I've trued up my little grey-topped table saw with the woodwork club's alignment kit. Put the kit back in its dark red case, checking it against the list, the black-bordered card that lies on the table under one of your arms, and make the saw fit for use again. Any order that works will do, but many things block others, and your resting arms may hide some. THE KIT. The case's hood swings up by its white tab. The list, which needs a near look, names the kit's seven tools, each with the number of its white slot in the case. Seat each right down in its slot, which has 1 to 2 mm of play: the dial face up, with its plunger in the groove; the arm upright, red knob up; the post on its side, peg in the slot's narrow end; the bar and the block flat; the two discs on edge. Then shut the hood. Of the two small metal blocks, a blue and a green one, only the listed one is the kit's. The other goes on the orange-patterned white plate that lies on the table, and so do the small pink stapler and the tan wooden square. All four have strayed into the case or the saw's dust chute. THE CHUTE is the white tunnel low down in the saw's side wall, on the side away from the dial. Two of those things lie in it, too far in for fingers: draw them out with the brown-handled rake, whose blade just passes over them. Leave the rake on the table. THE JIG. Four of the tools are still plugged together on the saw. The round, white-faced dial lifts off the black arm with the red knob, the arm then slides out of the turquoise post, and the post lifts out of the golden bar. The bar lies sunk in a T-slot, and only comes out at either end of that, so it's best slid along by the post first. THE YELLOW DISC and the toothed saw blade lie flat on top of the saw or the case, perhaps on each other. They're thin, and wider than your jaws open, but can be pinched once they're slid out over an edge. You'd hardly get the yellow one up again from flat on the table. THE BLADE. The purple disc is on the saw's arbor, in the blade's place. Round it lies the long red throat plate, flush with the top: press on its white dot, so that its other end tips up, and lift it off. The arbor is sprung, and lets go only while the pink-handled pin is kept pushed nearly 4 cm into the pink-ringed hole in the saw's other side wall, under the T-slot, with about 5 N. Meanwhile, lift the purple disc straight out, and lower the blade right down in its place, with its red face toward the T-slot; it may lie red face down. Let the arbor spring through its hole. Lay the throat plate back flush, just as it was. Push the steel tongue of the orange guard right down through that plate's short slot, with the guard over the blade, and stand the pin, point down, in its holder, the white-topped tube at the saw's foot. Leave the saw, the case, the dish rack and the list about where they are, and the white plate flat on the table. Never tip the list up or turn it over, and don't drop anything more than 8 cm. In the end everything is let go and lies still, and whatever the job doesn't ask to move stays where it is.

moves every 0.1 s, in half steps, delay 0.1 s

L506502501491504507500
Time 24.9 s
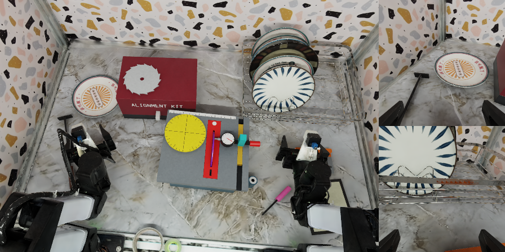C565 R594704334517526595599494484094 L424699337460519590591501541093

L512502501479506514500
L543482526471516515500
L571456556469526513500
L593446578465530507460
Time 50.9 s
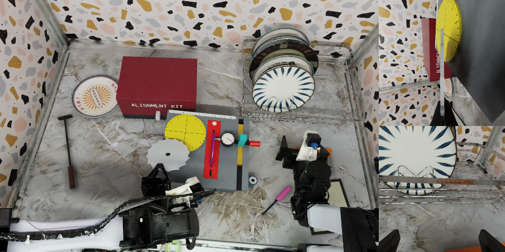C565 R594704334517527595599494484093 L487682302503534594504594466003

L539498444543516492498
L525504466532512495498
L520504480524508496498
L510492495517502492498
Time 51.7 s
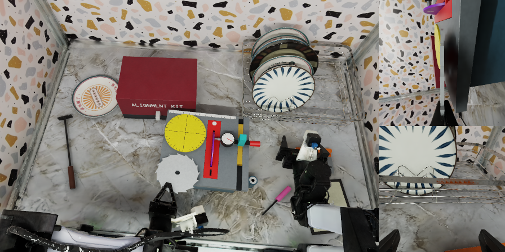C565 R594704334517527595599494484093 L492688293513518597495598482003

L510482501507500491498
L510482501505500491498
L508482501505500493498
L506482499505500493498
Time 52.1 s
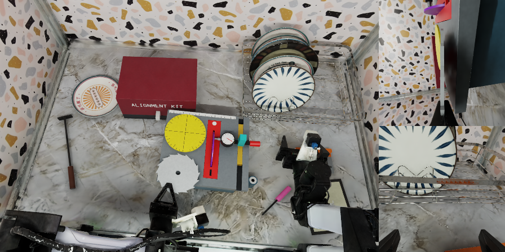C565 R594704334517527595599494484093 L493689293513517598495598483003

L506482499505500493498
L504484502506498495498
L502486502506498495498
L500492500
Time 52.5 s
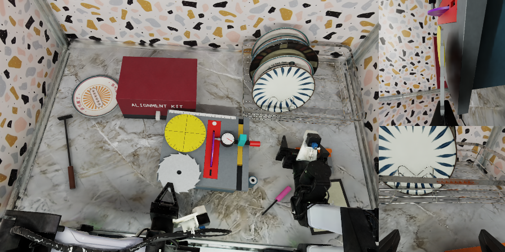C565 R594704334517527595599494484093 L493687293513516598497599484003

hold
hold
hold
hold
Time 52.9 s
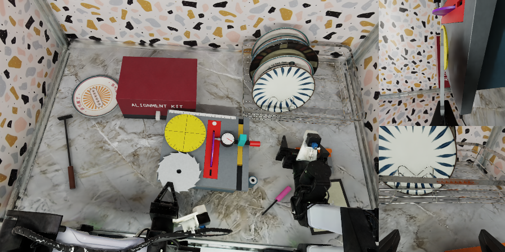C565 R594704334517527595599494484093 L493686293513514598498599486003

hold
hold
hold
hold
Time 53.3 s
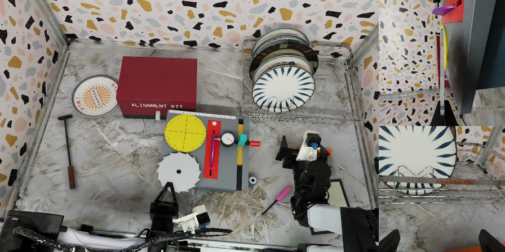C565 R594704334517527595599494484093 L493686293513514598498599486003

L502504502500500498498
L504508502501500494498
L502514504502500496498
L498520504502500502498
L494520503503500506498
L494518503501500506498
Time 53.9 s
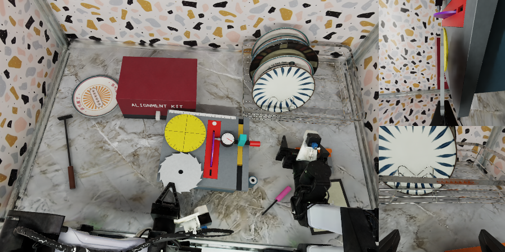C565 R594704334517527595599494484093 L494687293513514598501599486003

L492512503
L492510503
L490510503
L490510503
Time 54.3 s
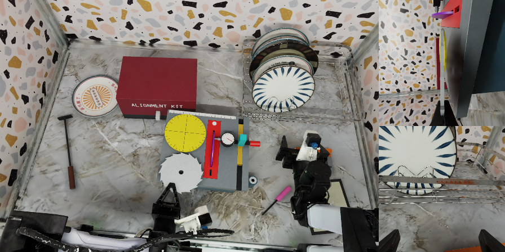C565 R594704334517527595599494484093 L495688293513514598501599486003

L492508503
L496504500
hold
L498500500500498500514
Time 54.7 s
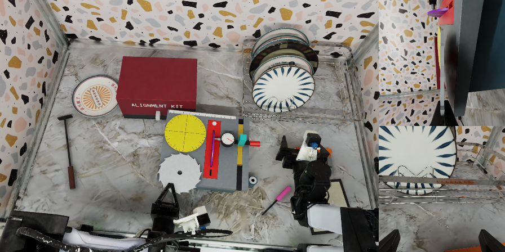C565 R594704334517527595599494484093 L494689293513514598498599487003

L498500500500498500508
L500500500500500500505
hold
L504496500
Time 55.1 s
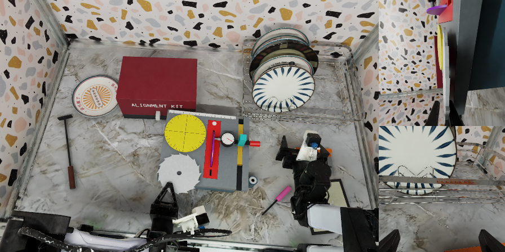C565 R594704334517527595599494484093 L493689293513513598498599487010

L504496500
L502498500
L504504500500500496518
L506512497499500492518
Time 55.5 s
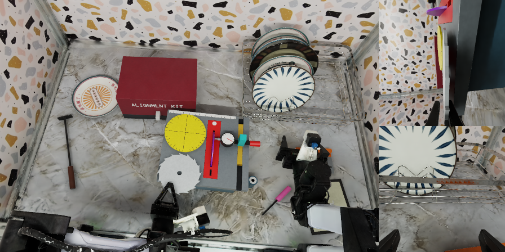C565 R594704334517527595599494484093 L493689293513513598498599487014

L504520498500500496510
L500526496500500502500
L498524496
L498516496
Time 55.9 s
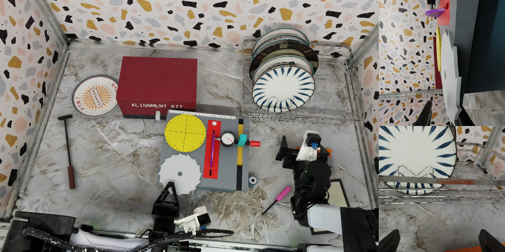C565 R594704334517527595599494484093 L494691293513513598500599487027

L496510498
L496510498
L498510498
L496510498
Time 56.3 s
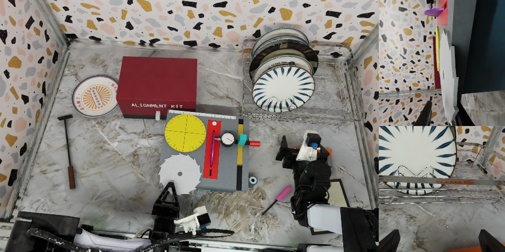C565 R594704334517527595599494484093 L494691293513513598501599487027

L496510498
L498508498
L498506498
L498506500
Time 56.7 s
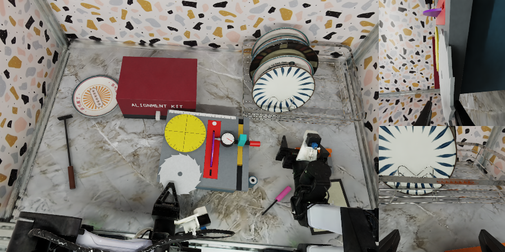C565 R594704334517527595599494484093 L494692293513513598500599487027

L498504500
hold
L498502500
hold
L475496490500496498500
L454488480500492496500
L463488467498492496500
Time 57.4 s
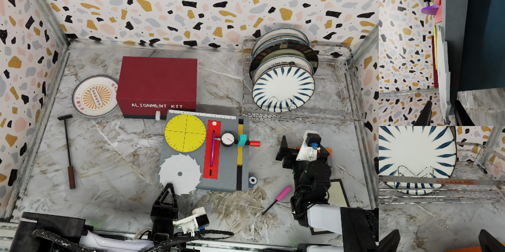C565 R594704334517527595599494484093 L493693292512512598500599487027

L474482462497492492500
L484488459493490493500
L486496459489490493500
L480492474476484484500
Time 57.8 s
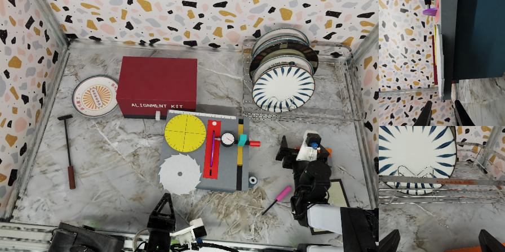C565 R594704334517527595599494484093 L492693285514512598501599488027

L475488486465480473500
L472478503458474462500
L473474511454474454500
L476482518452472454500
